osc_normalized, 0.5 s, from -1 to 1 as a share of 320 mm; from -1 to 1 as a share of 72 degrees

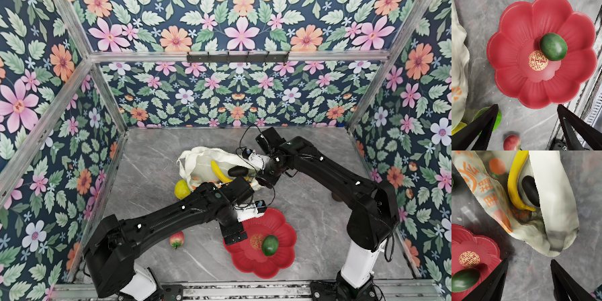R 359 -83 148, 28 13 -95, 81 -56 17, 64. L 183 33 128, 8 -28 -96, -97 -25 -1, 91. Camera -115 69 882, 63 -1 -78, -2 -100 0

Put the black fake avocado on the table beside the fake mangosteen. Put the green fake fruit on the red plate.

[0.182, 0.216, -0.149, -0.105, -0.002, 0.304, -0.36, 0.146, 0.360, -0.069, -0.038, -0.018, 0.433, -0.92]
